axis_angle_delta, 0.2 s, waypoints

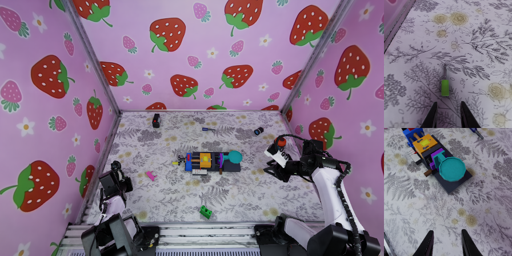R 232 -271 181, 42 52 -74, 78 -63 -1, 34. L 239 408 35, 67 18 -72, 27 -96 1, 28. Camera -123 66 883, 64 0 -77, -1 -100 0

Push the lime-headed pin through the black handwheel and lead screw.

right position: 0.0 0.1 0.1; rotation: 0.14 -0.71 0.69 0.2; gripper: 3.4
left position: 0.8 0.5 -0.5; rotation: -0.04 -0.78 0.62 1.6; gripper: 2.7
